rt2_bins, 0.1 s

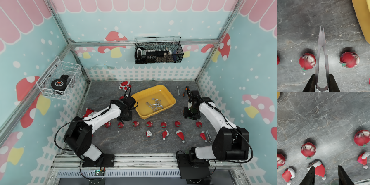R 257 -315 121, 12 -7 -99, -26 -97 4, 36. L 259 139 103, 21 1 -98, 2 -100 -1, 20. Camera -121 42 884, 63 0 -78, -1 -100 0

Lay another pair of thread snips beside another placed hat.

0 134 138 128 129 126 122 157 122 138 126 128 127 128 213
